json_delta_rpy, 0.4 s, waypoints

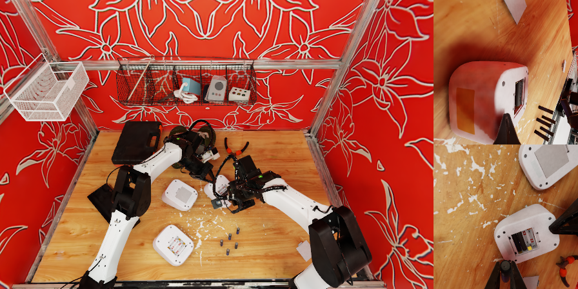R 305 -102 105, 26 38 -89, 84 36 40, 9. L 407 -34 66, -21 -67 -71, -50 -55 67, 0. Camera -110 -45 873, 67 0 -75, 0 -100 0

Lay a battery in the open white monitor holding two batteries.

{"right": {"position": {"x": 47.7, "y": 16.9, "z": -12.2}, "rotation": {"roll": -20.5, "pitch": -9.4, "yaw": 8.7}, "grip": 0.00}, "left": {"position": {"x": 0.2, "y": 6.7, "z": -21.5}, "rotation": {"roll": 3.5, "pitch": 0.5, "yaw": 0.4}}}
